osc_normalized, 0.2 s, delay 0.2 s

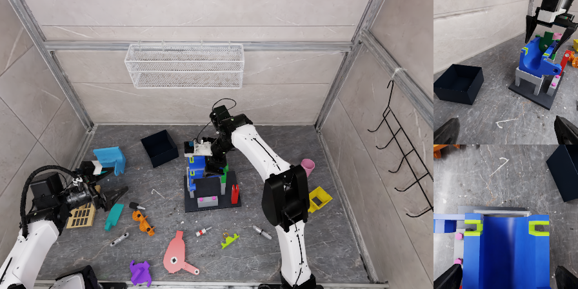R 388 -29 172, 3 51 -86, 99 12 11, 91. L 288 247 217, 65 -72 -24, -74 -67 0, 94. Camera -115 -77 873, 65 1 -76, 1 -100 0

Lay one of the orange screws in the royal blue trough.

[-0.010, -0.045, 0.073, 0.005, 0.003, -0.021, -0.87, 0.000, 0.000, 0.000, 0.000, 0.000, 0.000, -1.00]
